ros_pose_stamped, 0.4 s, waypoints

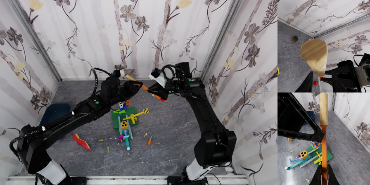R 372 -124 318, 29 82 -49, 94 -34 -1, 8. L 378 -63 342, 67 -70 -25, -16 -47 87, 30. Camera -128 -65 903, 64 0 -77, 0 -100 0
right_pose: {position: {x: 0.3717, y: -0.1240, z: 0.3178}, orientation: {x: -0.707, y: -0.497, z: -0.409, w: 0.293}}
right_gripper: {position: 0.0077}
left_pose: {position: {x: 0.3785, y: -0.0634, z: 0.3416}, orientation: {x: 0.781, y: 0.121, z: 0.350, w: 0.503}}
left_gripper: {position: 0.0298}

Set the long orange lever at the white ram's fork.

right_pose: {position: {x: 0.3718, y: -0.1242, z: 0.3178}, orientation: {x: -0.708, y: -0.496, z: -0.410, w: 0.292}}
right_gripper: {position: 0.0000}
left_pose: {position: {x: 0.3855, y: -0.0712, z: 0.3353}, orientation: {x: 0.784, y: 0.122, z: 0.348, w: 0.499}}
left_gripper: {position: 0.0308}
